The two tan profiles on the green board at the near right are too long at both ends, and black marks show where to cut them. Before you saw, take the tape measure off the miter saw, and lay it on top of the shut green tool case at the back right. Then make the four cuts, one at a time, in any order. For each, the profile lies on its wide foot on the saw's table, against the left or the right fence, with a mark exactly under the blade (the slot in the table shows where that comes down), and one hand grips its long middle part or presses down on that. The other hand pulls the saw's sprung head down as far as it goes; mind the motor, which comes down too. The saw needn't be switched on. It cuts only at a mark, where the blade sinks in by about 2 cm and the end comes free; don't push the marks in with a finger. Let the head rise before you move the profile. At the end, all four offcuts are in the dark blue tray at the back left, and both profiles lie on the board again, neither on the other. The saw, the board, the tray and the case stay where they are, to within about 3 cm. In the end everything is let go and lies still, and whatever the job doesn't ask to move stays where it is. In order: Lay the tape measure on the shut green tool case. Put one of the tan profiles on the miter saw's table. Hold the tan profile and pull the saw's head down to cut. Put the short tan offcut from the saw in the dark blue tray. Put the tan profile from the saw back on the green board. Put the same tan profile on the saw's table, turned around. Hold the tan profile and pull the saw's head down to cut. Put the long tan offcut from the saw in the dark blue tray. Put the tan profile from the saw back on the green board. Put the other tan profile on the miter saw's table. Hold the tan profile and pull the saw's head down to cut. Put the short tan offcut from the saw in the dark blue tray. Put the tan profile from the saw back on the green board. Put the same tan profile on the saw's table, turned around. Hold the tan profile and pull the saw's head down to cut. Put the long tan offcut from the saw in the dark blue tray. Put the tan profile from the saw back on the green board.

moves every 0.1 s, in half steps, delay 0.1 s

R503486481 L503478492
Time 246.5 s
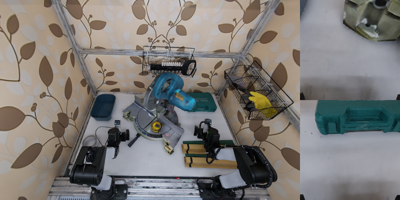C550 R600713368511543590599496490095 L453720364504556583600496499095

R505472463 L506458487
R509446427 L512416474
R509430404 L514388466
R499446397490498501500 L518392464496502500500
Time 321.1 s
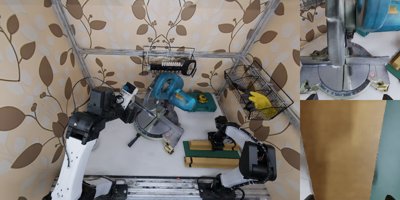C550 R608721336499600499499499400074 L487619340558550564574500433067

hold
hold
hold
R503500499499500497460
R502498501499500497460
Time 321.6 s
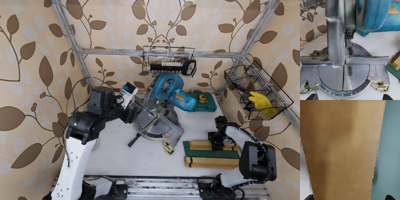C550 R608721335500600499499499400056 L487619340558550564574500433067

R502498501500500500460
R501500498500500500475
R500500496498500499482
R499500497498500499482
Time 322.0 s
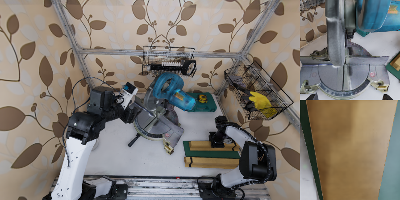C550 R608721336500600500499500400030 L487619340558550564574500433067

R499500497498500499482
R502480497
R502460497
R502420497
R502384504
R513370487507498500490
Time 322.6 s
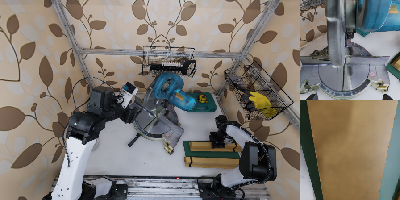C550 R608715335500600496498496400030 L487619340558550564574500433067

R524376456506496499490
R517418447500468500490
R509452460497440501490
R500474486499400502490
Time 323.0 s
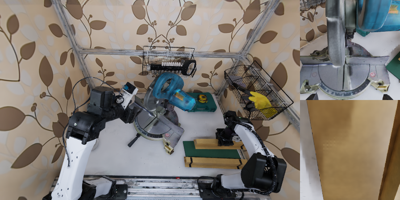C550 R611702331501600498502498400030 L487619340558550564574500433067

R501480503503372502490
R499480509508352503490
R500480512508342503490
R500480514509338504490
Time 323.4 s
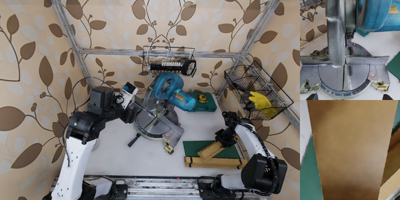C550 R611701328500600495555496417030 L487619340558550564574500433067

R500480514509334504490
R502480515509334504490
R502480515509334504490
R499480516509334504490
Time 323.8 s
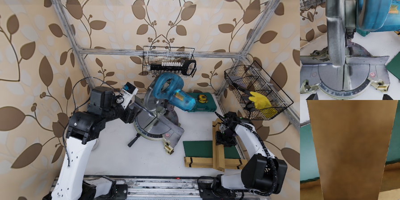C550 R612701328501600495599499487030 L487619340558550564574500433067

R499480516509332504490
R498480518511332505490
R496480517510332506490
R496480517510332506490
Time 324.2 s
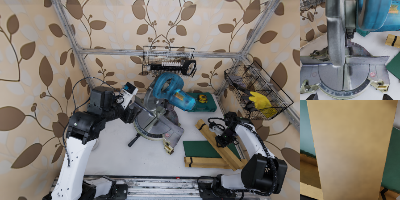C550 R613701328502600495580501560030 L487619340558550564574500433067

R495480518510332506490
R495480518510350506490
R494480517510368506490
R472480510510414506490
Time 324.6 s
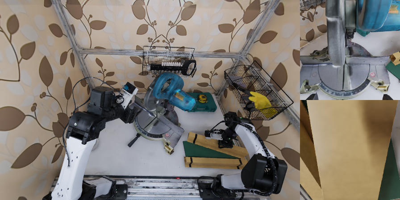C550 R613701329502600495521504598030 L487619340558550564574500433067

R448480503511452505490
R424480492511482505490
R409484479510498506490
R406486473507512507490
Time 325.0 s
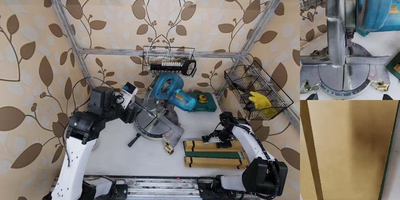C550 R605700328503600498501502600030 L487619340558550564574500433067

R429488478505516508490
R430488476505522508490
R422490474505524508490
R407490467505524508490
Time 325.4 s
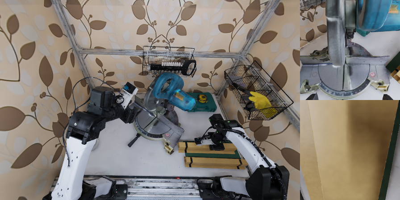C550 R594700325504600500506500600030 L487619340558550564574500433067

R426490474502520508490
R431490475502526508490
R425490473502528508490
R409490468502526508490
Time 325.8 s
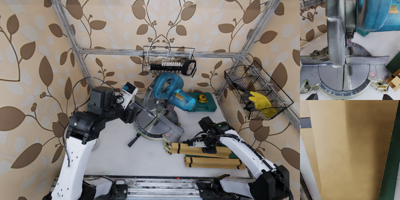C550 R583700321505600501513499599030 L487619340558550564574500433067

R426490474501522510490
R426490486501528510490
R416490494501530510490
R398488499501530510490
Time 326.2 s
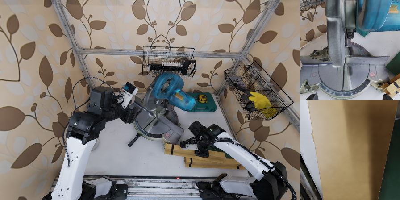C550 R573701317506600500521499598030 L487619340558550564574500433067

R414484504504526512490
R417484525506532513490
R416484539505536515490
R403486552505536515490
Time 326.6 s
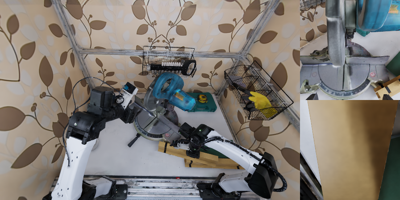C550 R564701317507600499531499595030 L487619340558550564574500433067

R419486541505528515490
R422486547505528515490
R425486554505530515490
R420486562503532514490
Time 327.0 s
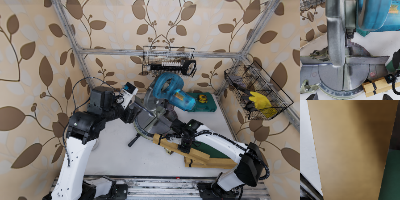C550 R553702326507600500547497588030 L487619340558550564574500433067

R430486550503526514490
R440486542503524514490
R447484535501520513490
R450484534501518513490
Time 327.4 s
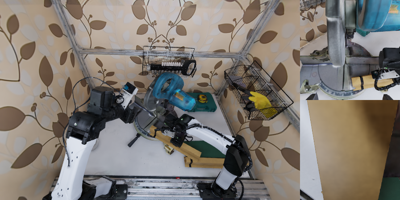C550 R546702333506600501556496583030 L487619340558550564574500433067

R453484529500516512490
R460484522500514512490
R465484518500512512490
R469484516500510512490
